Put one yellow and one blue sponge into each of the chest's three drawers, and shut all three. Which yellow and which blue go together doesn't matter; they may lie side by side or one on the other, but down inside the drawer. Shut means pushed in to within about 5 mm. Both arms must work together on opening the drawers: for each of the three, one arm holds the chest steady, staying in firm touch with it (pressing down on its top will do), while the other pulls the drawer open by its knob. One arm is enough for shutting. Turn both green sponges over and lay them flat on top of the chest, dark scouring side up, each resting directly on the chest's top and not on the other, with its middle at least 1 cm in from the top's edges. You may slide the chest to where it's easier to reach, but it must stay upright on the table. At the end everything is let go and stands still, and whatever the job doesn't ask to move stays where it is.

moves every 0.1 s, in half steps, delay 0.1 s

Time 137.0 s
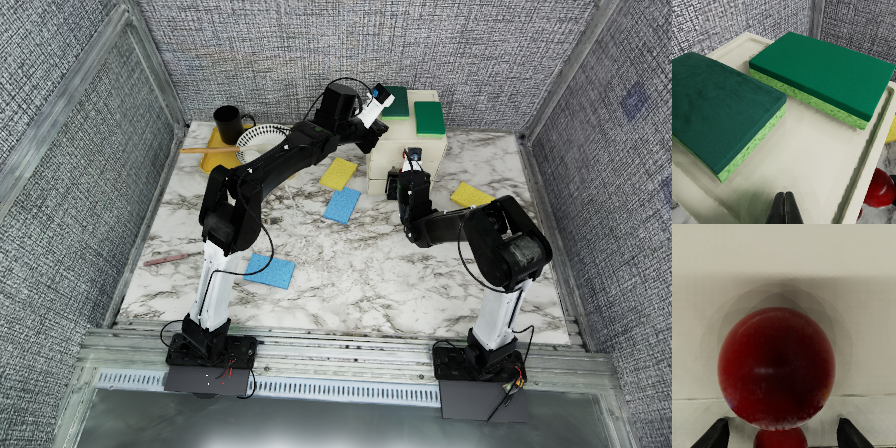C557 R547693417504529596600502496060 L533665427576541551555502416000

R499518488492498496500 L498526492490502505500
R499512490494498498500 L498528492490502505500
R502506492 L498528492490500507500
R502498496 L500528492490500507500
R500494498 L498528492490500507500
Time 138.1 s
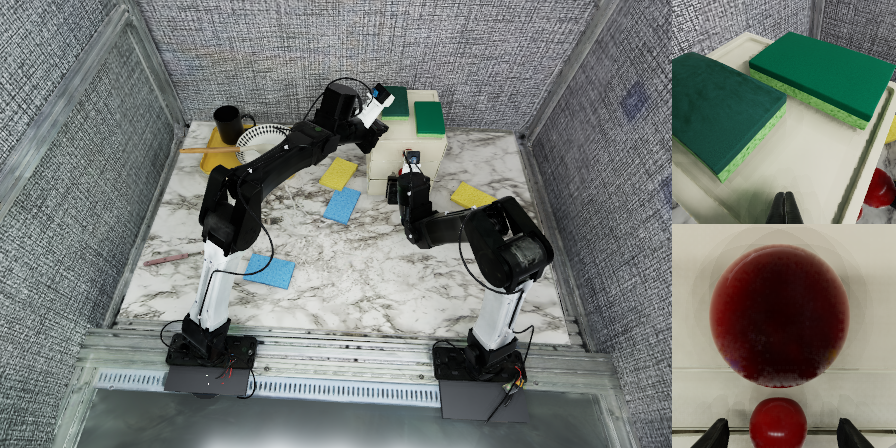C557 R547696416503533594600500497060 L533665427576541551555502416000

L498528492490502505500
L498526492490502505500
R496496506502500500460 L498528492490502505500
R493494510502500500460 L498528492490502505500
R495494510502500500460 L498528492490500507500
R497494510502502500470 L498528492490500507500
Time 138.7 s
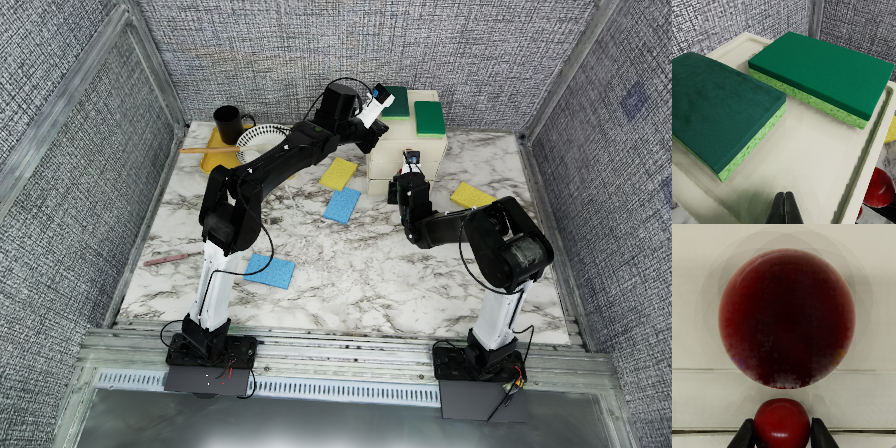C557 R547696416503533594600500497031 L533665427576541551555502416000

R499494510502502500470 L498528492490500505500
R499494512502502500470 L498526492490500505500
R495494490 L498528492490502505500
R494494470 L498528492490500505500
R495496442 L498528492490500505500
R494496418 L498528492490500505500
R493496408 L496528492492500506500
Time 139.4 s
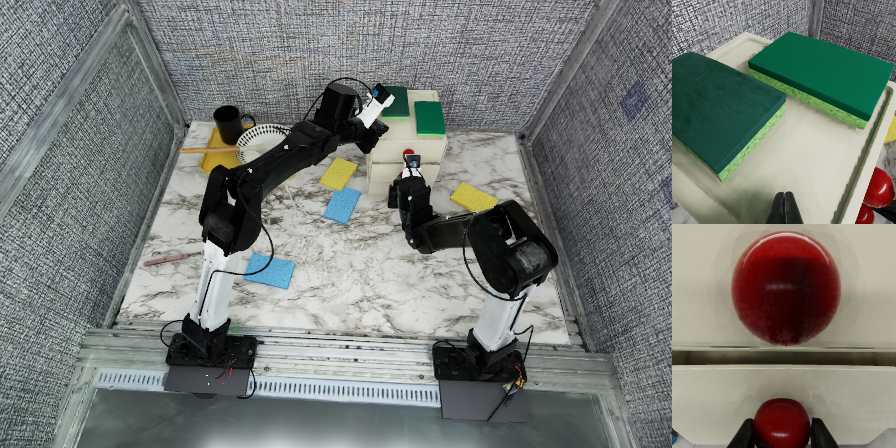C557 R547696409503533594600500497031 L533665427576541551555502416000

R491494408 L496528492492500506500
R492494432 L496528492490500505500
R492494432 L496528494490500505500
R490494432 L496528494490500505500
R493494436 L498528492490502505500
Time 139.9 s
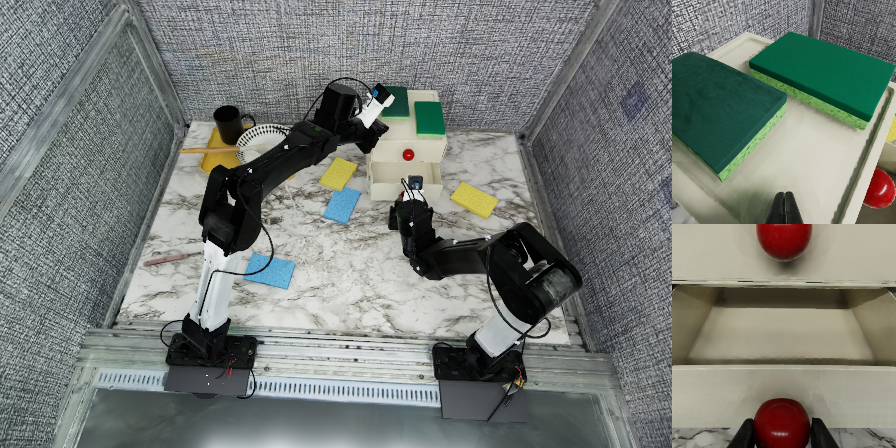C557 R546696393503533594600500497031 L533665427576541551555502416000

R493494444 L498528492490502505500
R493494452 L498528492490502505500
R494494456 L498528492492500506500
R494494460 L498528492492500506500
R495492476 L498528492490500505500
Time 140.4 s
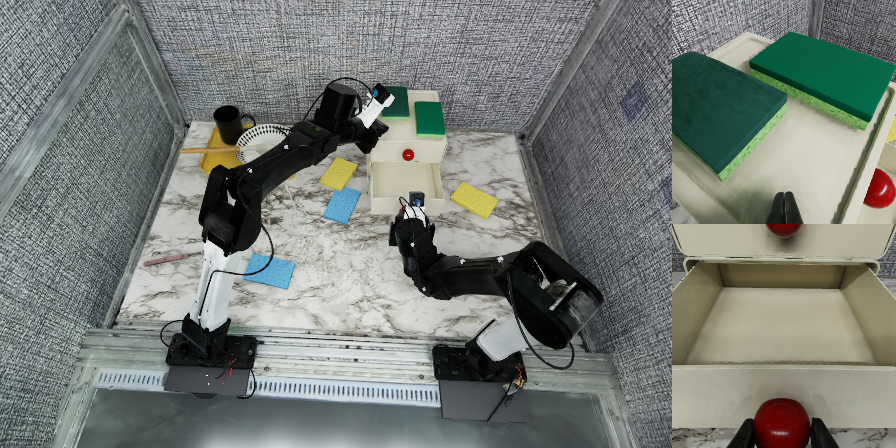C557 R546696383504533594600500496031 L533665427576541551555502416000

R495494480 L498528492490500505500
R495492482 L498528492490500505500
R495494478 L498528492492502504500
R495494476 L496528494492500504500
R495494478 L498528492490500505500
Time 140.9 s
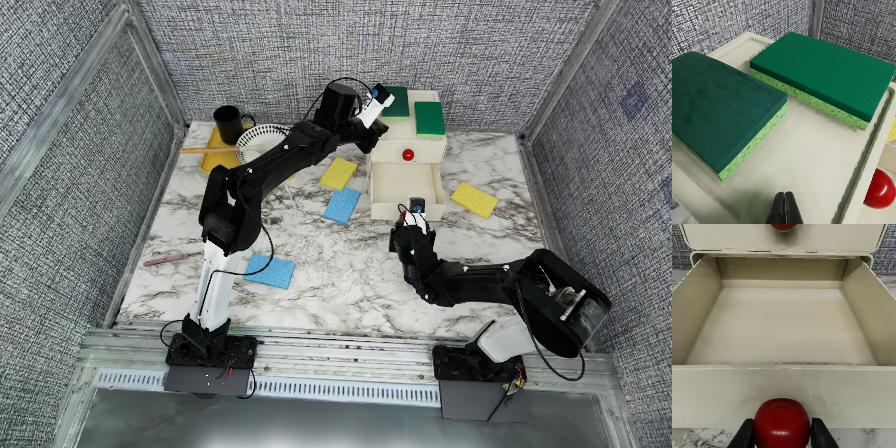C557 R546696380504533594600500496031 L533665427576541551555502416000

R495494480 L498528492490502505500
R495494486 L498528492490500505500
R495494490 L498528492490500505500
R496492494 L498528492490502507500
R496492496 L496528492490500507500
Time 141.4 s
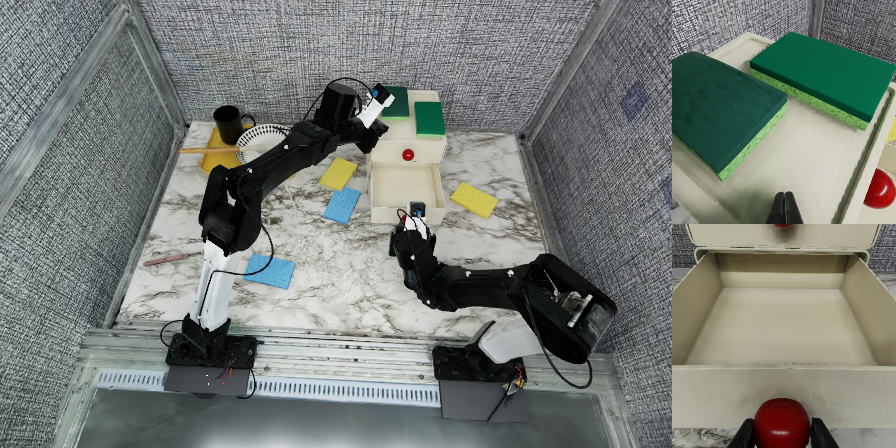C557 R545696377504533594600500496031 L533665427576541551555502416000

R496492496 L498526492490500505500
R496492496 L498528492490502505500
R496492496 L496528494490500505500
R496494498 L498528492490500505500
R498494500 L500528492490502505500
R498494502 L498528492490502505500
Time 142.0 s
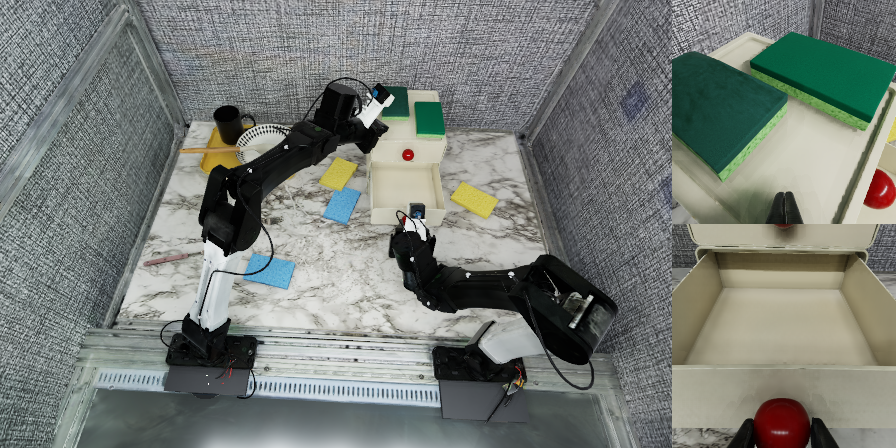C557 R545696377504532595600500496031 L533665427576541551555502416000

R498494502 L498528492490500505500
R498494502 L498528492490500507500
R498494502 L498528492490500507500
R498494502 L496528494490500505500
R498494502 L498528492490500505500
R498494502502500500540 L498528492490500505500
R498494502502500500540 L498526492490502505500
R498496502500500502540 L496528494492500504500
R506510502494504502525 L498528492490500505500
R508518500492504502520 L498528492490500505500
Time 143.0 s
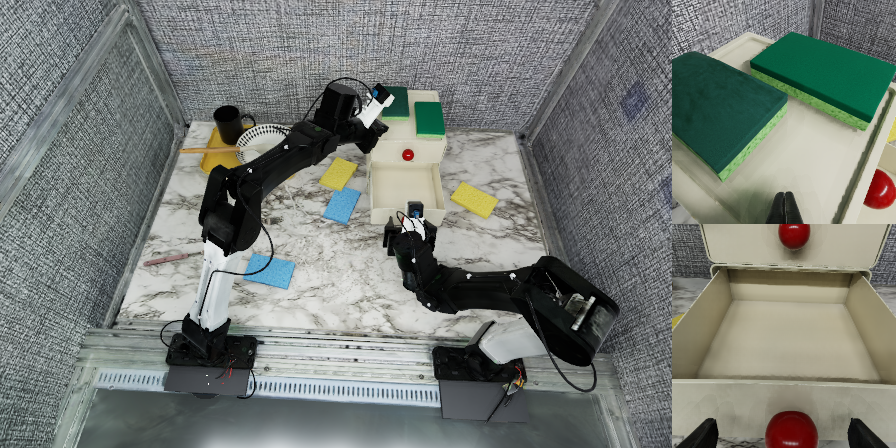C557 R544692377502528596600499498084 L533665427576541551555502416000

R508518500492504502509 L498528492490500505500
R508520498492504502500 L498528494490500507500
R506516498494502500500 L498528492492502506500
R504512500 L496528494490500505500
R501502484 L496526494490500505500
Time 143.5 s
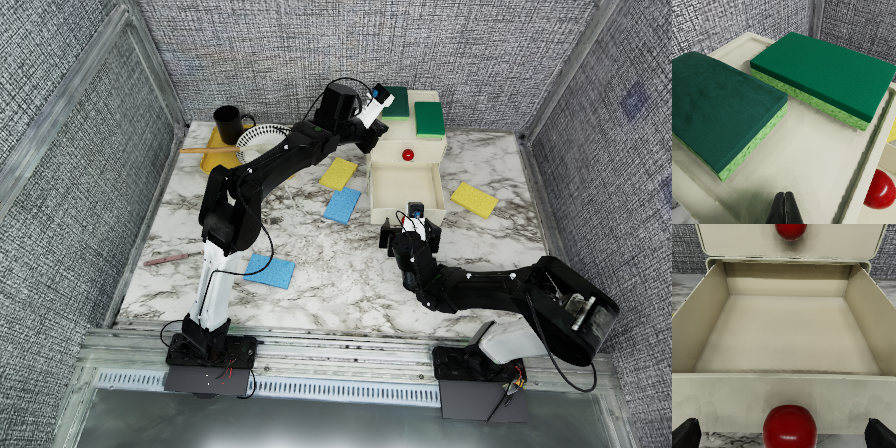C557 R544694377503531595600500497092 L533665427576541551555502416000

R500492470496500498500 L498526492490500505500
R504472466492496494500 L498526492490502505500
R508456470488494493500 L498528492490500505500
R523450481479492485500 L498526492490500505500
R531458484469486478500 L498528492490500505500
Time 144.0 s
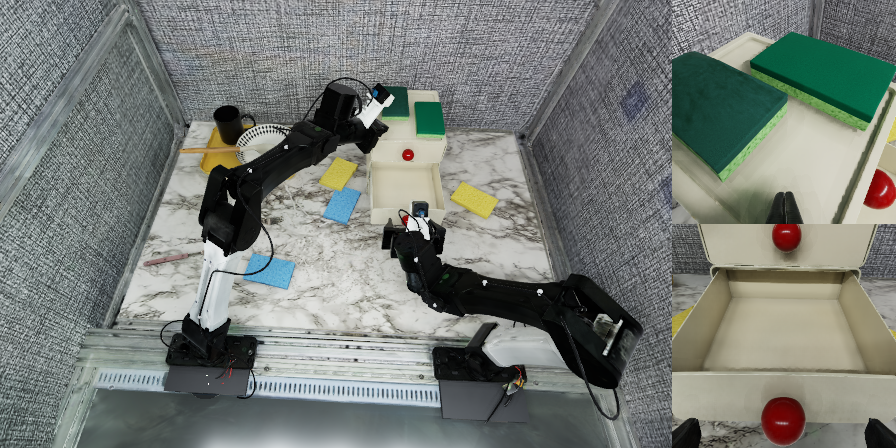C557 R545685373501533594600501498092 L533665427576541551555502416000

R547476485458482468500 L498528492490500507500
R555488485450476461500 L498528494492500506500
R557502485444470459500 L496526494492500504500
R557508483442466459500 L496526494490500505500
R555514483440462465500 L496528494490500505500
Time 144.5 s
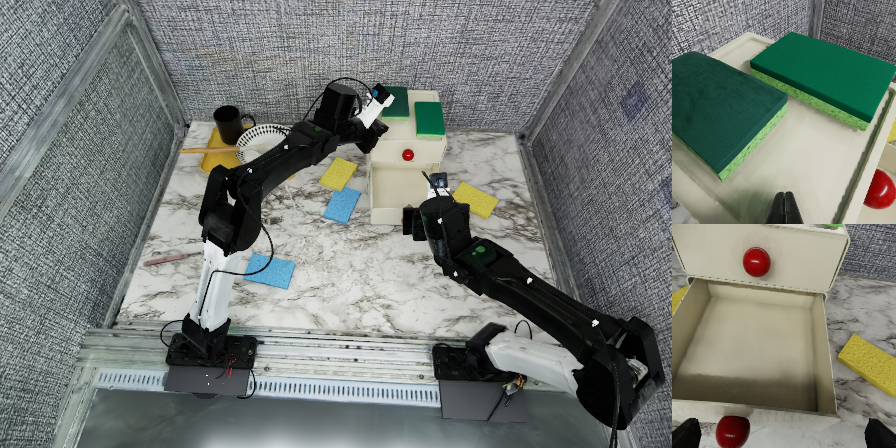C557 R558674375504553585599487504092 L533665427576541551555502416000

R553514485440456469500 L498528492490500505500
R554516495441452475500 L498528492490502505500
R552518499443446481500 L498528492490502505500
R524520493457454488500 L498526492490500505500
R518522499464452494500 L500528492490500507500
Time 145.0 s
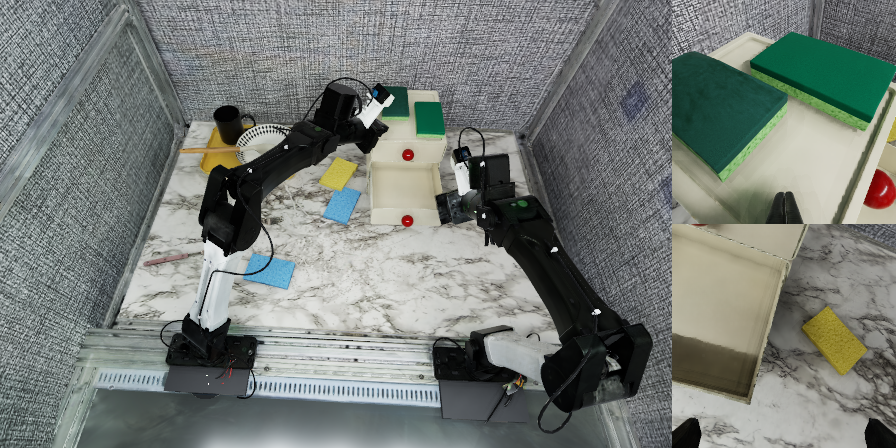C557 R575672379502576565595479522092 L533665427576541551555502416000

R522520509468450500500 L498528492490500507500
R539514524470456502500 L496528494490500505500
R542518534476456503500 L496526494490500505500
R532526532480452505500 L496528494490500505500
R534530536482452507500 L498528492490502505500
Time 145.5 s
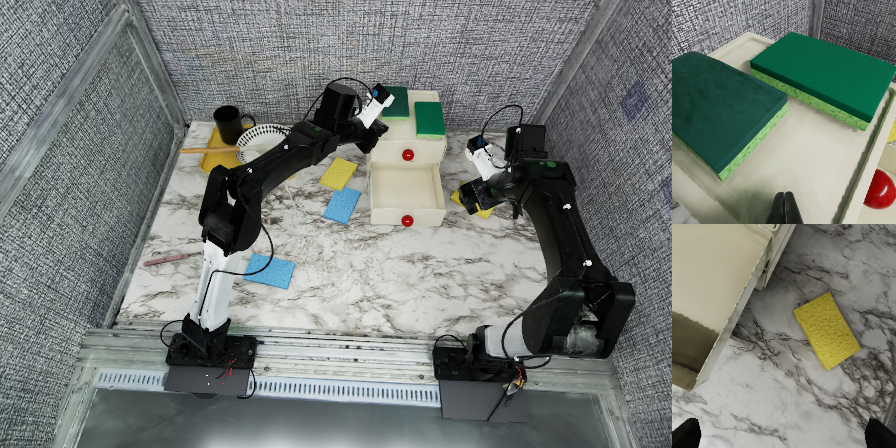C557 R586674385491586550589485542092 L533665427576541551555502416000

R523524525486462507500 L498528492490502505500
R519530525488462507500 L500528492490502505500
R521536525490464507500 L500528492490500507500
R532546536490464509500 L500526492492500506500
R525542527490470507500 L498528492490500505500
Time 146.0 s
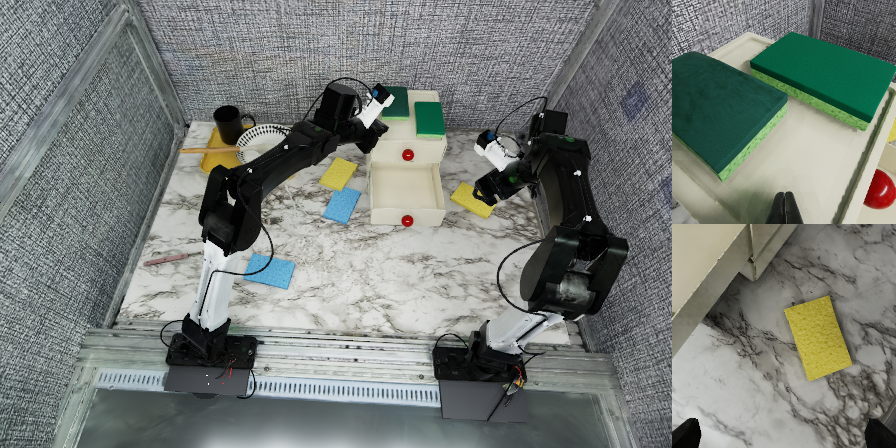C557 R596679393483589542582490556092 L533665427576541551555502416000

R521548523492470506500 L496528494490500505500
R519550523492468508500 L496528494490500505500
R528558531492468508500 L498528492490500505500
R521552523492474508500 L498528492490502505500
R515560515492474508500 L498528492490502507500
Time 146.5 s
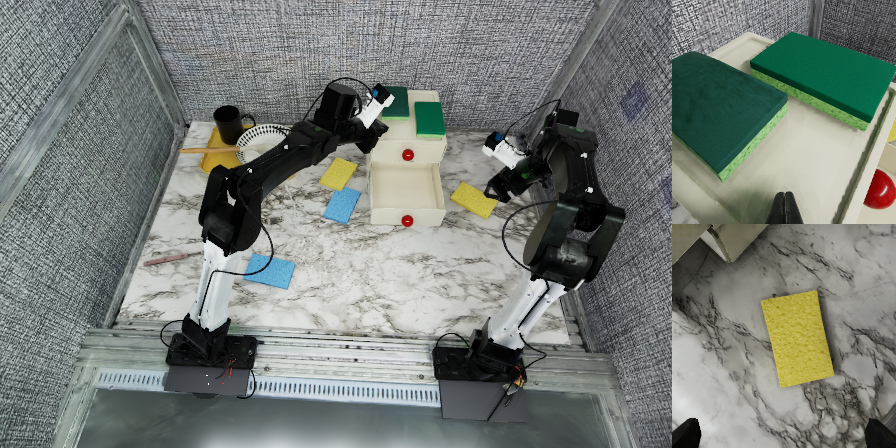C557 R606689400478591535575493566092 L533665427576541551555502416000

R509556514492474508500 L498528492490500507500
R513556517495474510500 L498528492490500507500
R504546508495480510500 L498526492490500505500
R498544500495482510500 L496528494490500505500
R494536498494482508500 L496528494490500505500
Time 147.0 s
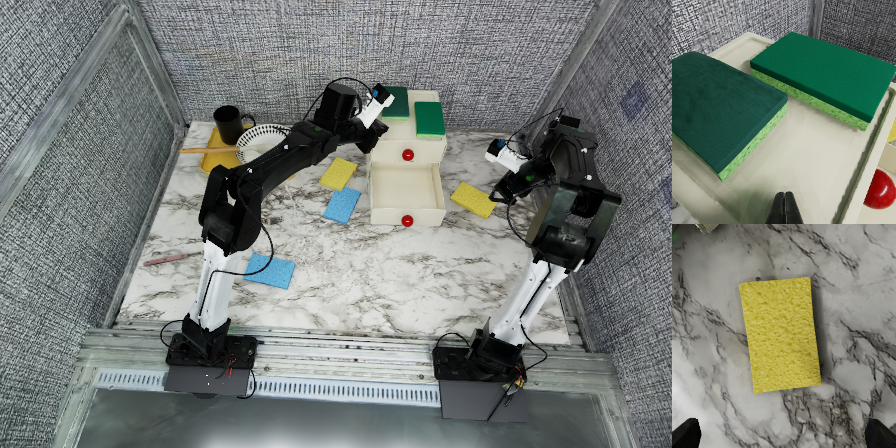C557 R611697403474592530569496572092 L533665427576541551555502416000

R494536504495484510500 L498528492490500505500
R492532500495486510500 L498528492490502505500
R490532495495488510500 L498528492490502507500
R490528493495488510500 L498528492490500507500
R490530495495490510500 L498528492490500505500
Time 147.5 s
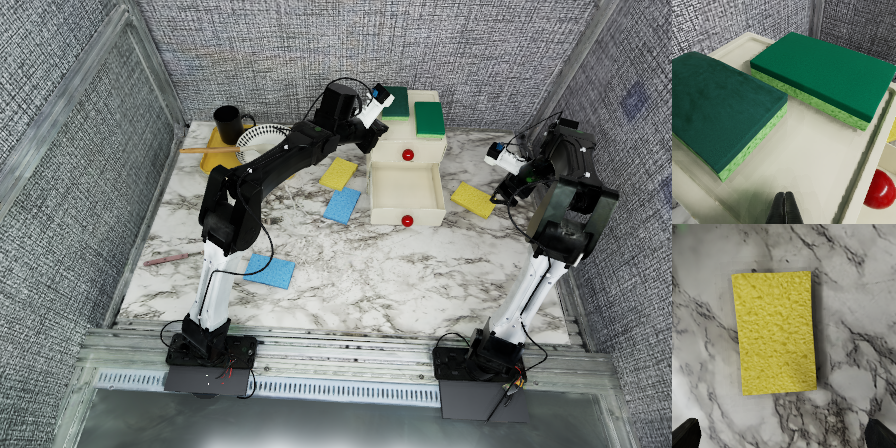C557 R612701405474592528565496576092 L533665427576541551555502416000

R492532496495490510500 L498528492490500505500
R492534494493490510500 L496528494490500505500
R492532496495490510500 L498528492490500505500
R490526495495490510500 L498528492492500506500
R485520491495492510500 L498528492492502506500
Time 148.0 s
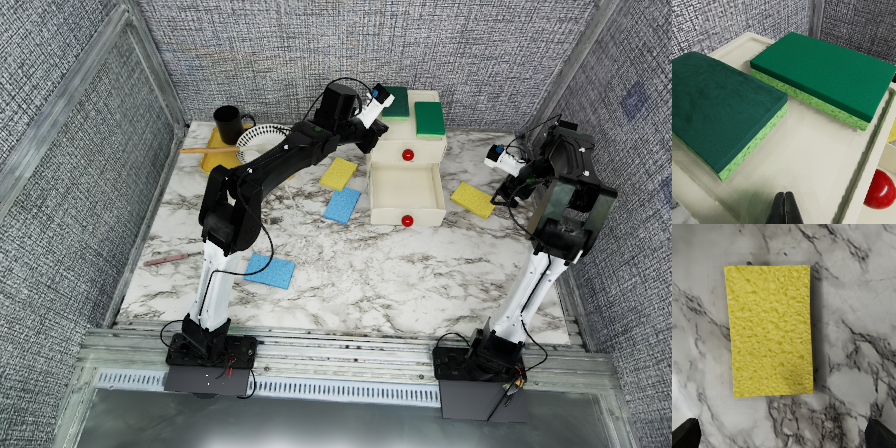C557 R613704406473592527564497577092 L533665427576541551555502416000

R483516491497492510500 L496528494490500505500
R483514491497494510500 L496528494490500505500
R483514491497494510500 L498526492490500505500
R483516491495494512500 L498526492490502505500
R485516491495494510500 L498528492490500505500
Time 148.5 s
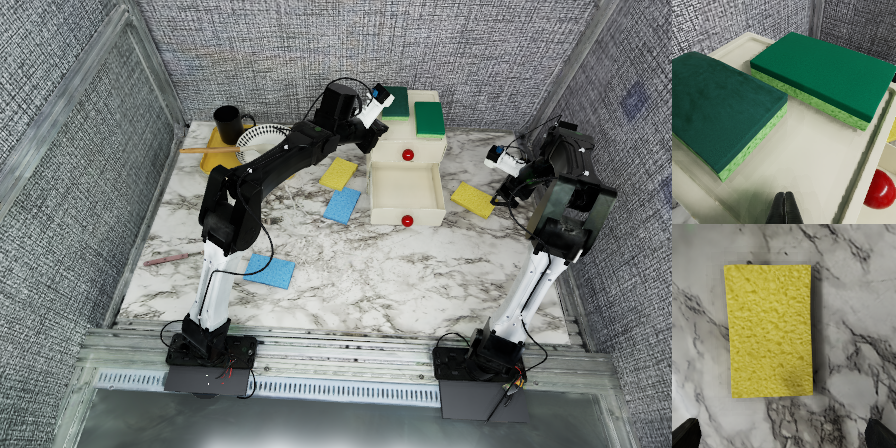C557 R613704406471592527563497578092 L533665427576541551555502416000

R490514493496496508500 L498528492490500505500
R494506494 L498528492490500507500
R498498498 L498528494490500507500
L498526494490500505500
L496526494490500505500
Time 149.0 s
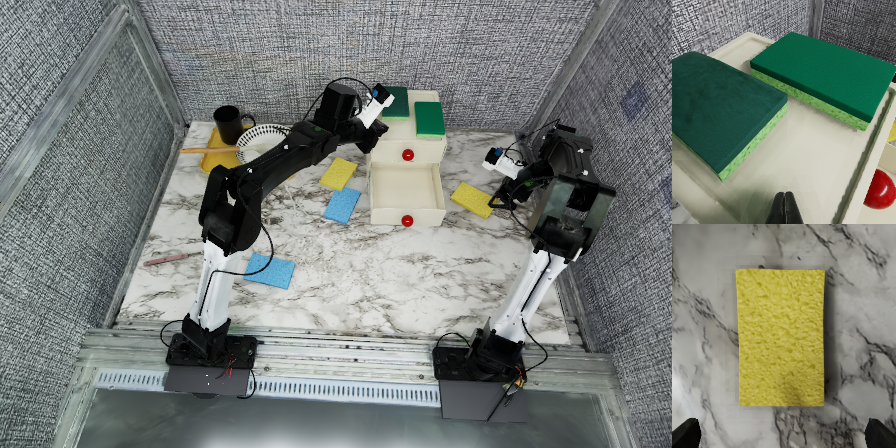C557 R612706405467591525561500579092 L533665427576541551555502416000

L496528494490500505500
R498526500 L498528492490500505500
R496548502498498500500 L498528492490502505500
R496546504 L498528492490502507500
R497548512 L498528492490500507500
R497546514 L498528492490500505500
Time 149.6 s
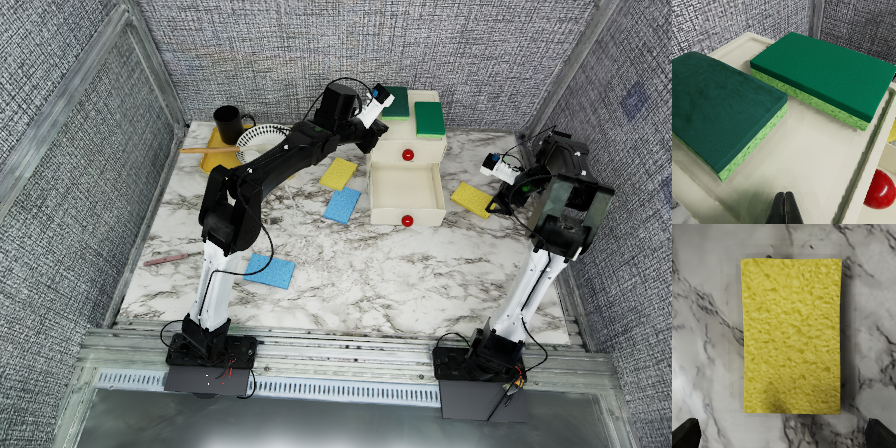C557 R611712404466591523561503579092 L533665427576541551555502416000

R495546514 L498528492490500505500
R495544514 L496528494490500505500
R497532514 L498528492490502505500
R495528512 L498528492490500507500
R493526512 L498528492490502507500
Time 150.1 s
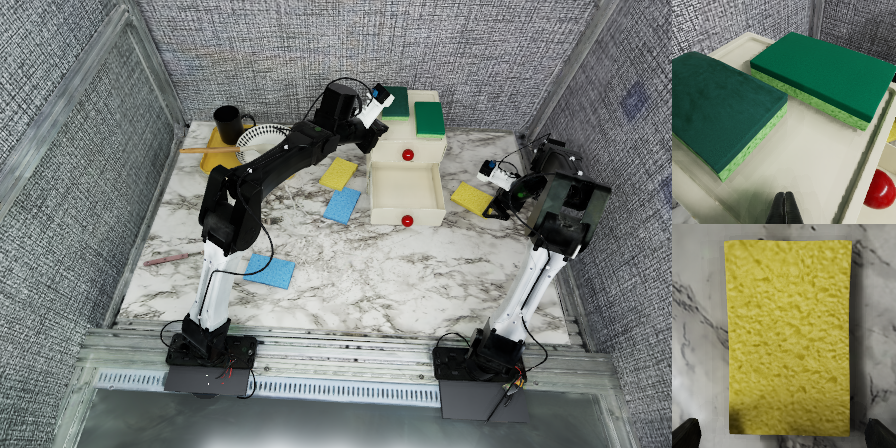C557 R612718405467591523561502579092 L533665427576541551555502416000

R491528511 L498526492490500505500
R490530509 L496528494490500505500
R488530509 L498528492490500505500
R488526509 L498528492490502505500
R488520509 L498528492490502505500
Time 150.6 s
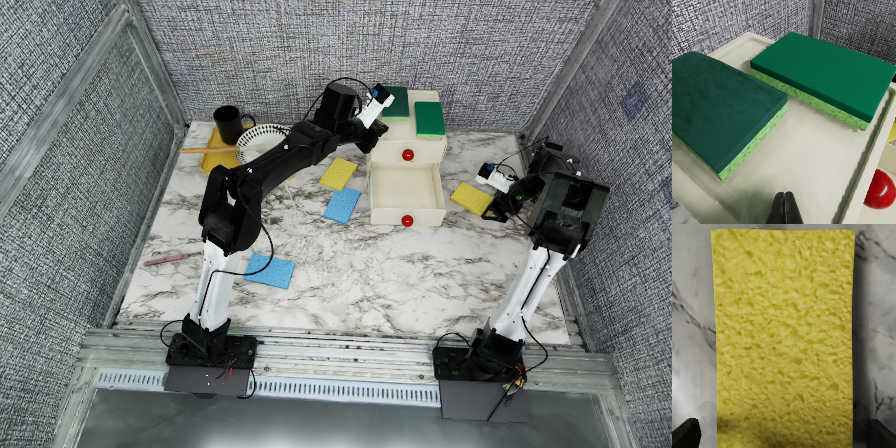C557 R612721405467591524561502579092 L533665427576541551555502416000

R488516509 L498528492490500507500
R490512507 L498528492490500507500
R488512507 L498528492490500505500
R488512507 L496528494490500505500
R488512507 L498528494490500505500
R490512505 L498528492490502505500
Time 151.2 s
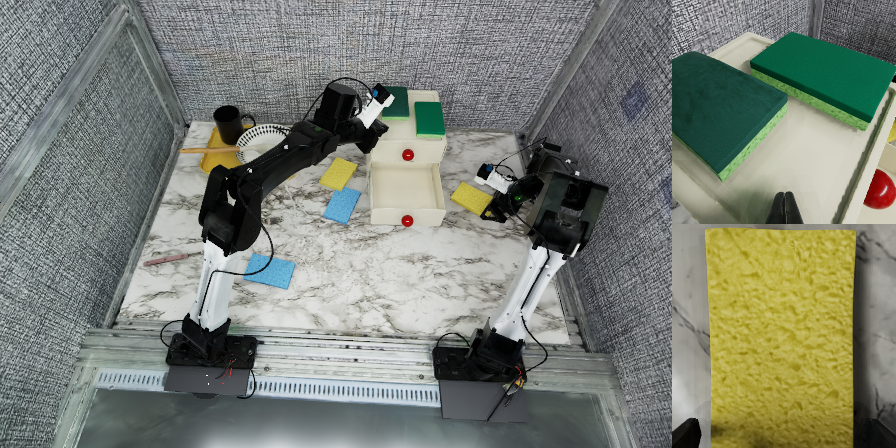C557 R611722406467591524560501580092 L533665427576541551555502416000

R496508502 L498528492490502505500
L498528492490500505500
L498526492492500506500
L498528492490500507500
L498528492490500505500
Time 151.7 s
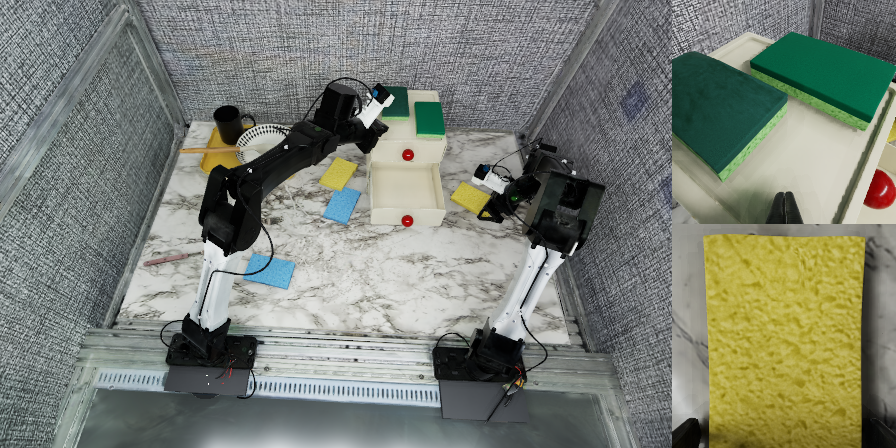C557 R610723406467591524561502580092 L533665427576541551555502416000

L498528494490500505500
R502500498500500498460 L496528494490500505500
R502500498500500498460 L496528494490500505500
R502500498500500498460 L498526492492500504500
R502498498500500498460 L498528492492502506500
R502498498500500498460 L498528492490500507500
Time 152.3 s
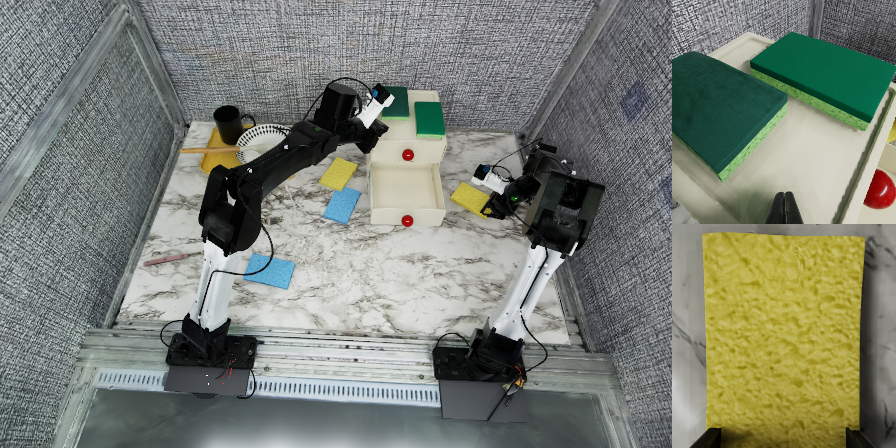C557 R610723406467591524561501580061 L533665427576541551555502416000

R502498498500500498460 L496528494490500505500
R504478496 L498528492490500505500
R508458494 L496528494490500505500
R511430473510500501490 L498528492490500505500
R514402453520500503490 L498528494490500505500
R509394435530502502490 L498528492490502507500
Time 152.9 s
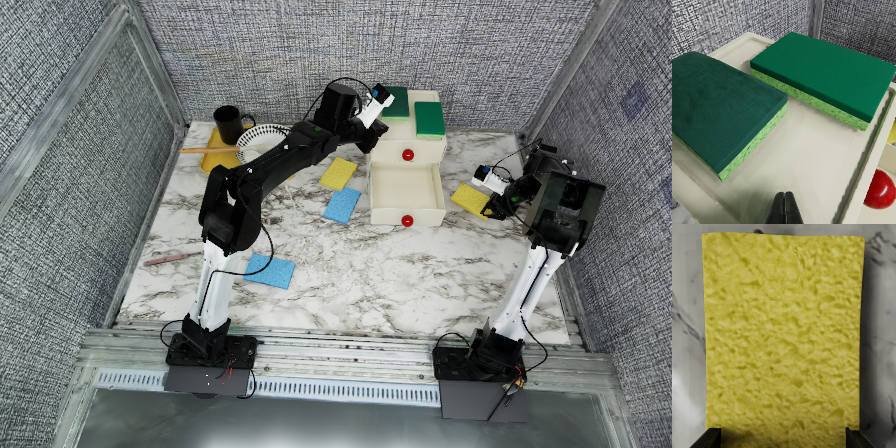C557 R610721402466591523561503579061 L533665427576541551555502416000

R505396434540500504490 L496528494492500506500
R495414444542498504490 L498528492490500505500
R485434451544496502490 L498528492490500505500
R479444453546494502490 L496528494490500505500
R477444449548494499490 L496528494490500507500
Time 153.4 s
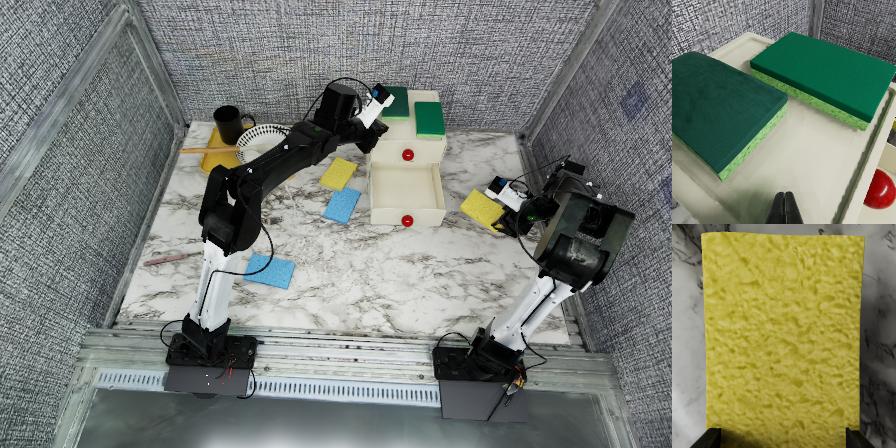C557 R607710382465585539564492576061 L533665427576541551555502416000

R487446477542494498490 L498528492490500507500
R483448479540494496490 L498528492490502505500
R475454473540494494490 L498528494490500505500
R463458450540494496490 L498528494490500505500
R474456463536494496490 L498528492490500505500
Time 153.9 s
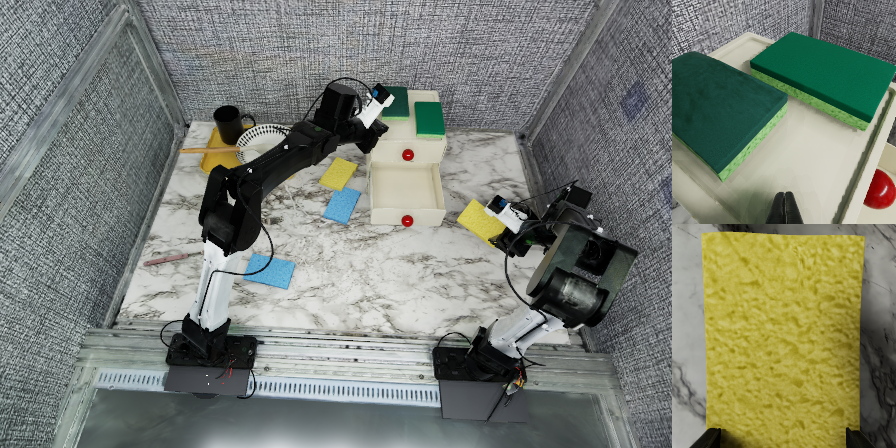C557 R602707371465579550564480574061 L533665427576541551555502416000

R472454471538494494490 L498528492490500505500
R464460468538494492490 L498528492490500507500
R451464450536494492490 L498528492492502506500
R464464468532494492490 L496528494490500505500
R463460474530492492490 L496528494490500505500
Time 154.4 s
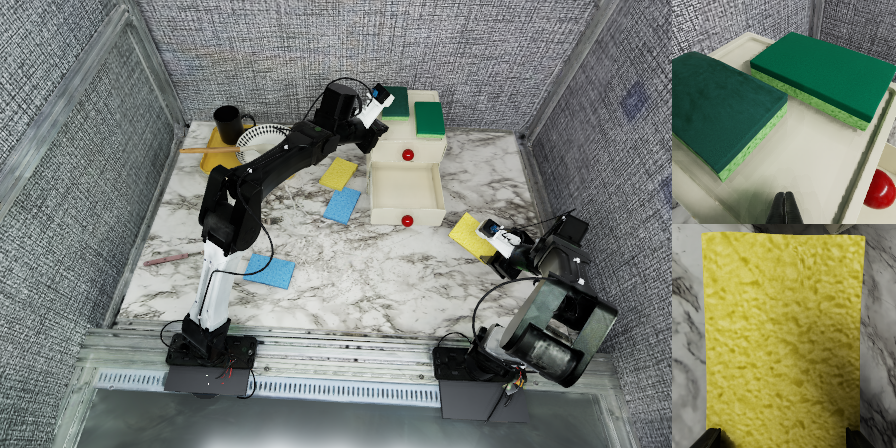C557 R594703360468572562562466571061 L533665427576541551555502416000

R454462470528492493490 L498528492490500505500
R446464459526492493490 L498528492490500505500
R438442463518490495490 L498528492490502505500
R432426470506486500490 L496528494492500506500
R439402487488484501490 L498528492492500506500
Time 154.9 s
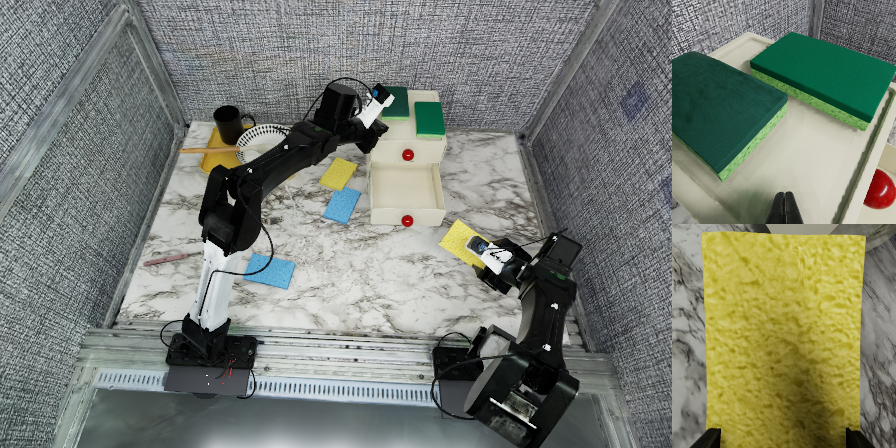C557 R584696353469565569555453569061 L533665427576541551555502416000

R456376504478486499490 L498528492490502505500
R470372532468488494490 L496528494490500505500
R476388543460490492490 L498528494490500505500
R477418555455492488490 L498528492490500505500
R477432565455492484490 L498528492490502505500
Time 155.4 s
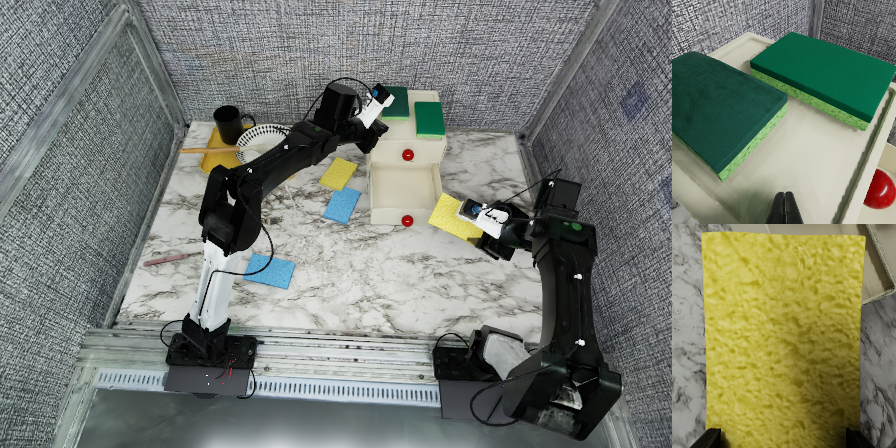C557 R576672363463578551543465584061 L533665427576541551555502416000

R475454563461494482490 L498526492490500505500
R473466559469494482490 L498528492490502505500
R477480549473496483490 L498528492490500507500
R473490550475494481490 L498528492490500507500
R467498554479494481490 L500528492490502505500
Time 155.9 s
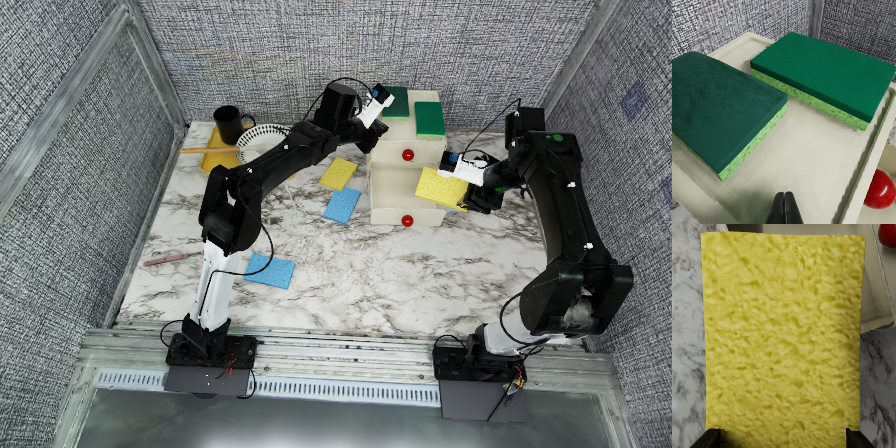C557 R570667379469590530532481593061 L533665427576541551555502416000

R465502550481494483490 L496526494490500505500
R462512546483494483490 L498526494490500505500
R460516548485492481490 L498528492490500505500
R464518540487492483490 L498528492490502505500
R464530538489494485490 L498528492490502505500
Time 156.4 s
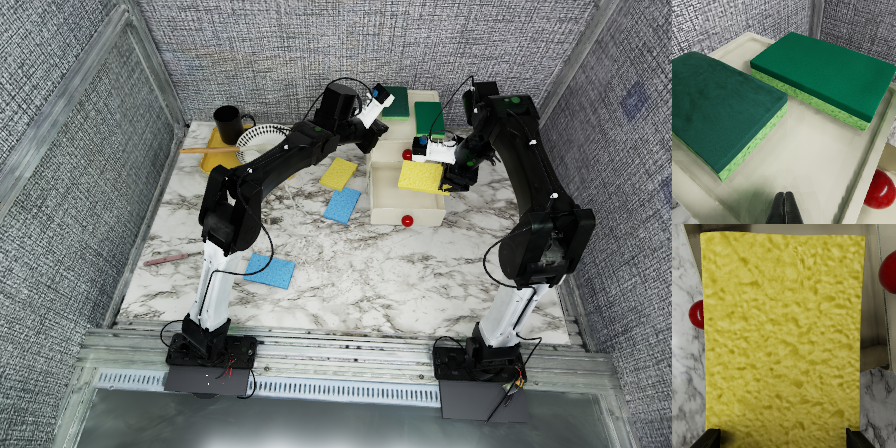C557 R561671391478596516523489597061 L533665427576541551555502416000

R468540534489494485490 L498528492490500505500
R475530525493496488490 L500528492490500507500
R485540523498498492490 L498528492490500507500
R497544516 L498528494490500505500
R501534516 L496528494490500505500
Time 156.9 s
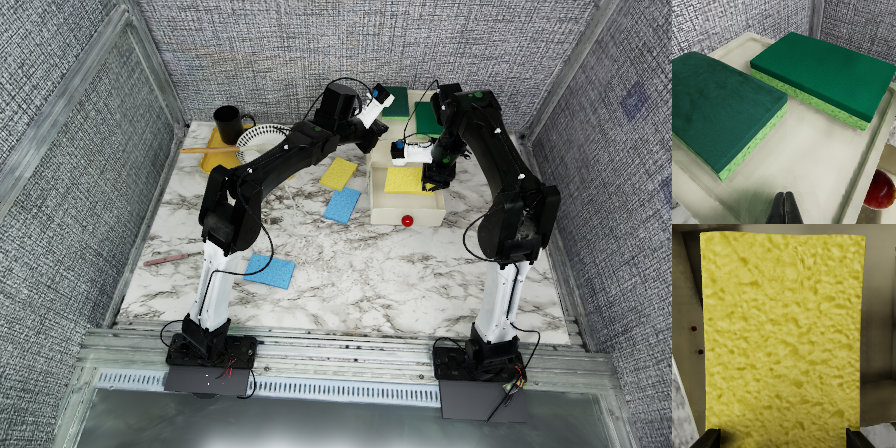C557 R556683395485599507519496598061 L533665427576541551555502416000

R499534518506500500490 L496528494490500505500
R497524524510500501490 L498528492490500505500
R497526522508500502490 L498526492490502505500
R497520520508500502490 L498528492490502507500
R497516520508500502490 L498526492492500504500
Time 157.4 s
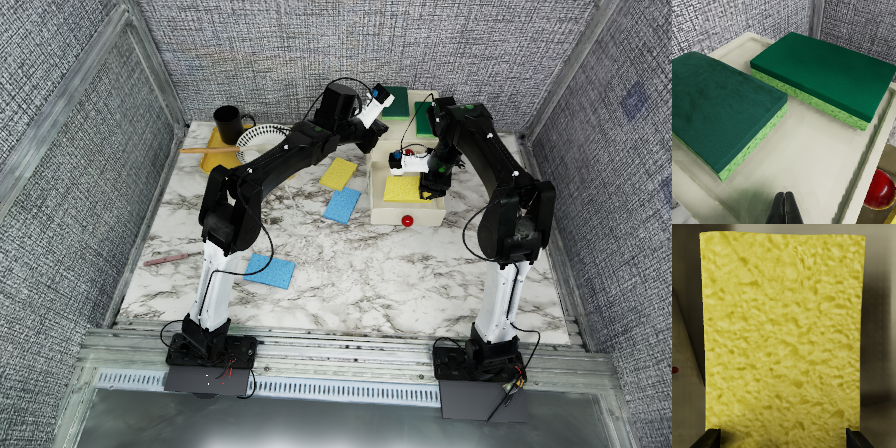C557 R556690396485599508519495598061 L533665427576541551555502416000

R499516518506500502490 L500528492490500505500
R499512516506500502490 L498528492490500505500
R499512516 L496528494490500505500
R499516514 L496528494490500507500
R499516512 L498528492490500507500
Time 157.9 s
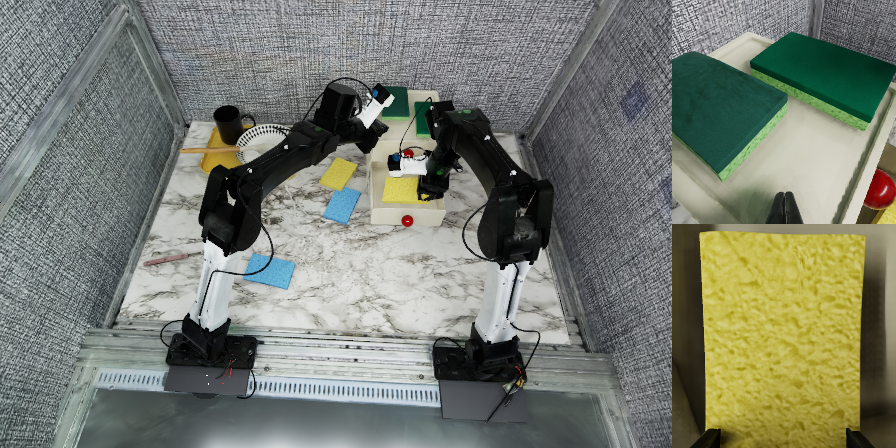C557 R556693398485598509519494598061 L533665427576541551555502416000

R499512512 L498528492490502505500
R501506510 L496526494490500505500
R501502510 L498528494490500505500
R500502508 L498528492490500507500
R498500506 L498528492490502505500
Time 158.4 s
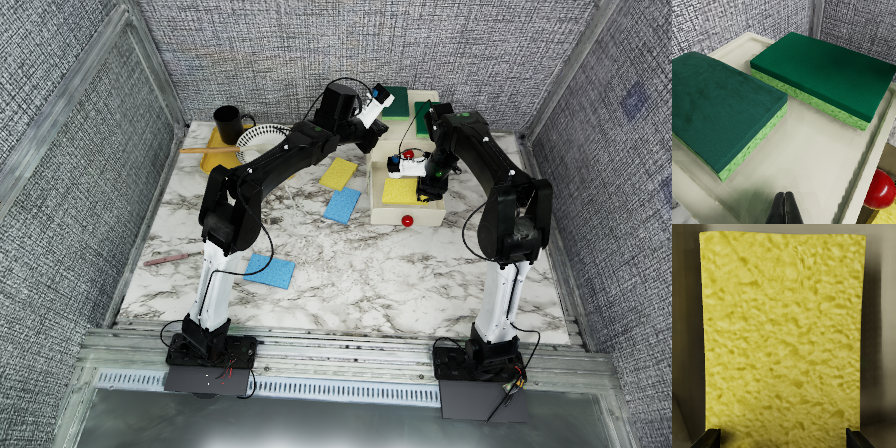C557 R556694398485598510519493598061 L533665427576541551555502416000

R498500506 L498528492490500505500
R498502506 L498526492490500505500
R500502504 L498528492490500507500
L498528494490500505500
L496528494490500505500
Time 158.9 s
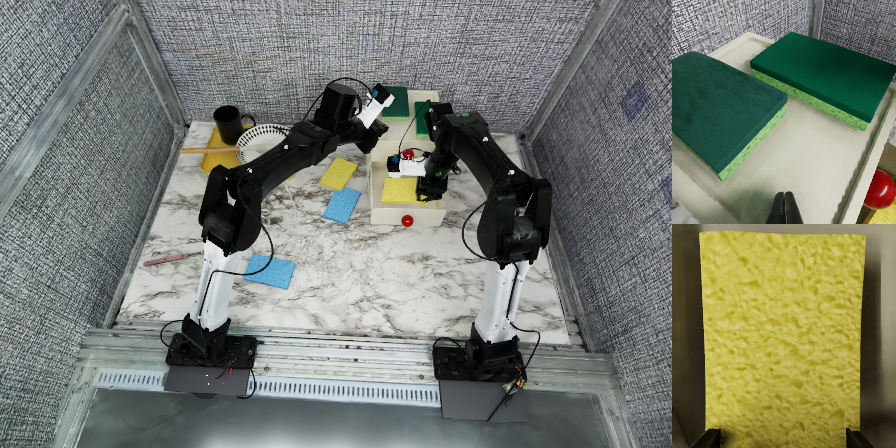C557 R556694399485598510519493598061 L533665427576541551555502416000

L496526494490500505500
L498528492490500507500
L498528492490502507500
L498528492490500505500
R498498500500500500524 L496528494490500505500
R498498500500500500524 L498528492490500505500
R500498500500500500521 L498528492490500505500
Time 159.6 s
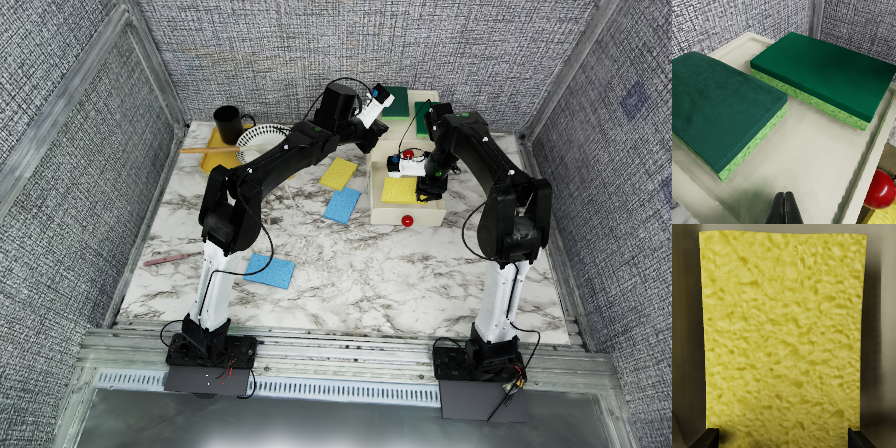C557 R556694399485598511519492598083 L533665427576541551555502416000

L498528492490502507500
L498526494492500506500
L498526494490500505500
R498480496 L498528492490500505500
R500462492 L496528494490500505500
R499428486 L496528494490500505500
R501402480 L498528492490500507500
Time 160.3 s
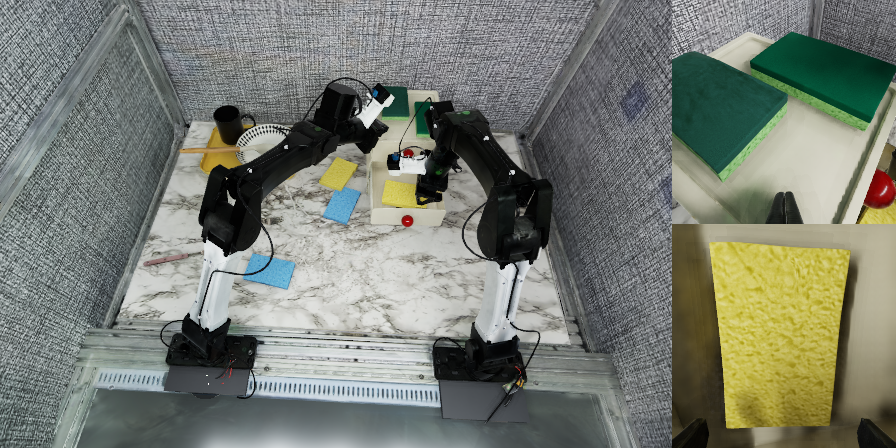C557 R556690399485598512519491598083 L533665427576541551555502416000

R496398468 L498528492490502505500
R492406456 L498528492490502505500
R471436437488498503500 L496528494490500505500
R450452427486496507500 L500528492490500507500
R448468431488496507500 L498528492490500507500
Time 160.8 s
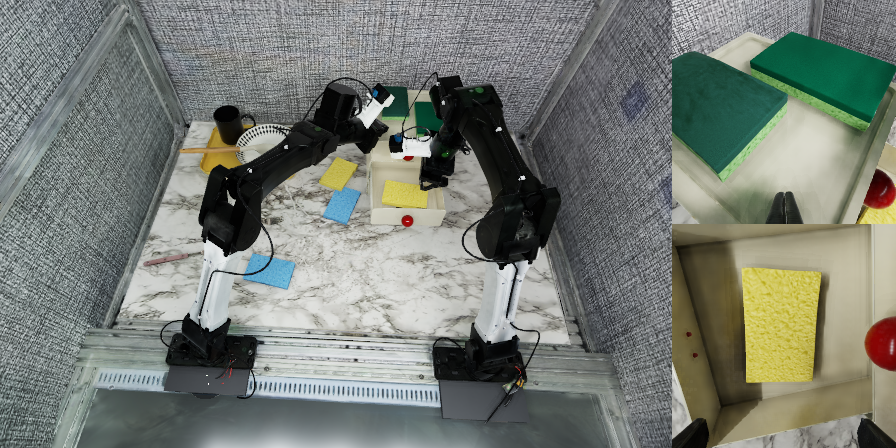C557 R552675395483598511518492598083 L533665427576541551555502416000

R440468433493498510500 L498526492490500505500
R438464431499500512500 L496526494490500505500
R432464427499500516500 L498528494490500505500
R449466447501500514500 L498526492490500505500
R446474455503500514500 L498528492490502505500
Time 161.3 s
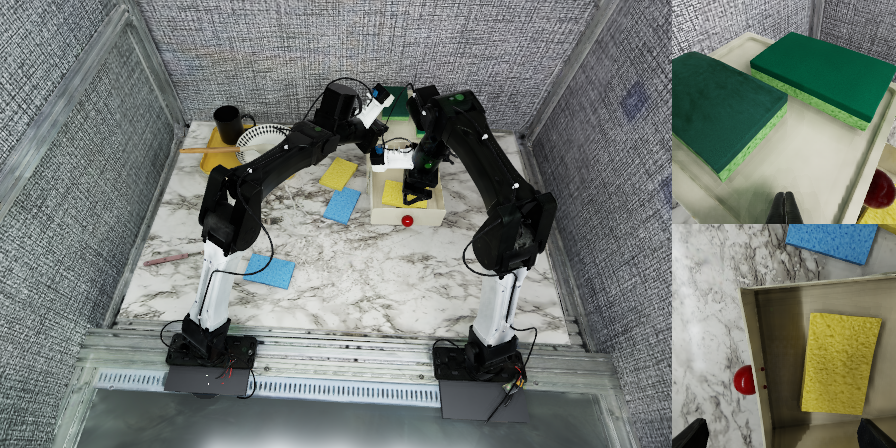C557 R540673383478598504514499599083 L533665427576541551555502416000

R440484455503502516500 L498526494492500504500
R429490446503500516500 L498528492490500507500
R442480459505500516500 L498528492490500505500
R440480465507502518500 L496526494490500505500
R436488467507504520500 L496528494490500505500
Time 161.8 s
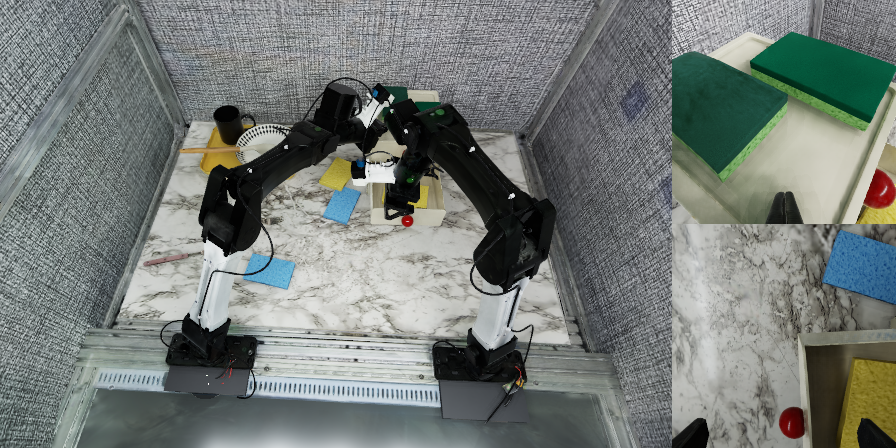C557 R529674375473596502511502599083 L533665427576541551555502416000

R428498460507504520500 L498528494490500505500
R438492469507502518500 L498528492490502507500
R437492479509504520500 L498528492490502507500
R433498485511508521500 L498528492490500505500
R423508482511508521500 L498528492490500505500
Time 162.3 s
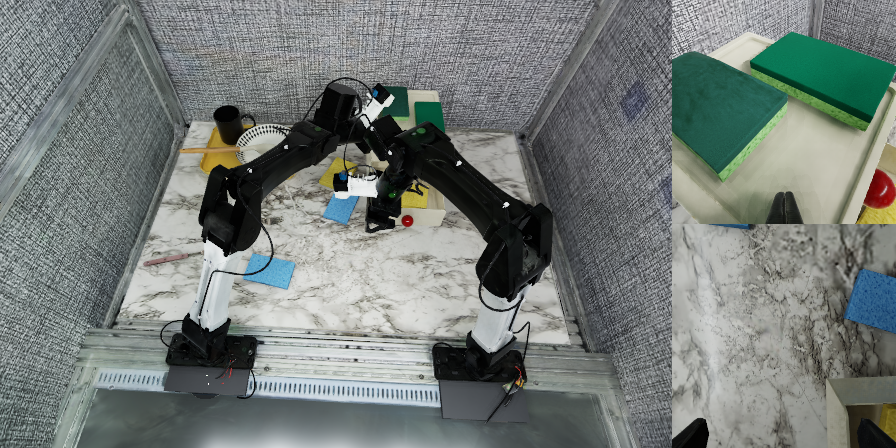C557 R518679368468595501512503599083 L533665427576541551555502416000

R435496485511504519500 L498528492490502505500
R432496494513506523500 L498528492490500505500
R428500500513508525500 L498528492490500505500
R420512494513508525500 L498528492490500505500
R432498496511506521500 L498528494492500506500
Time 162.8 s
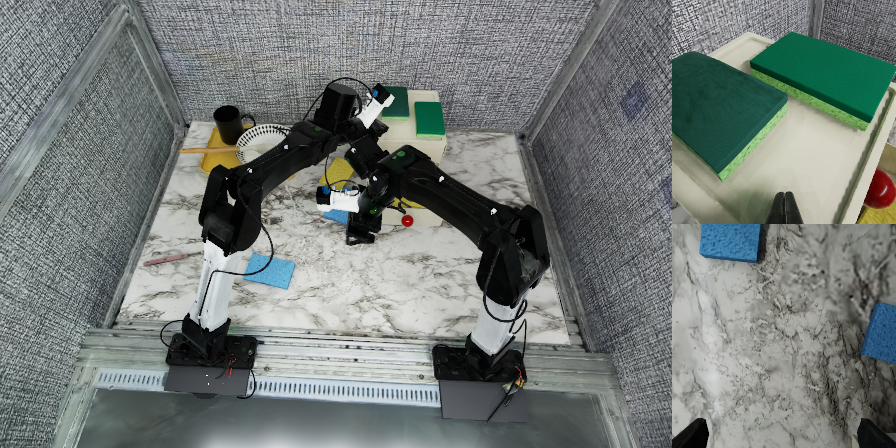C557 R506687364461592503513502599083 L533665427576541551555502416000

R428498500511506523500 L498528492492502506500
R424504504511508525500 L496528494490500505500
R416520496511510527500 L496528494490500505500
R432514496509506522500 L498528492490500505500
R428514498509508524500 L498528492490502505500
